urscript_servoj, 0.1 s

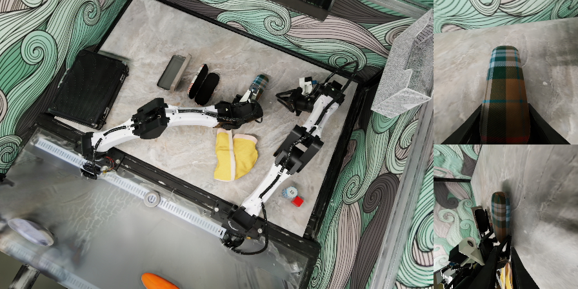R joints -11 149 129 -77 -58 -7, 497 -257 68, 11 84 -53, -8 -53 -85, 20. L joints -54 154 127 -24 -38 -34, 454 -151 17, 79 -5 -62, -9 -100 -4, 60. Camera 6 -217 1010, 22 11 -97, 43 -90 0
servoj([-0.1946, 2.5933, 2.2478, -1.3383, -1.0044, -0.1150]) # right
rq_move(201) # right
servoj([-0.9383, 2.6869, 2.2166, -0.4154, -0.6563, -0.5927]) # left
rq_move(90) # left

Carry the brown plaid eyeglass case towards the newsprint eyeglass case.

rq_move(204) # right
servoj([-0.9354, 2.7060, 2.2190, -0.3622, -0.6397, -0.5772]) # left
rq_move(140) # left
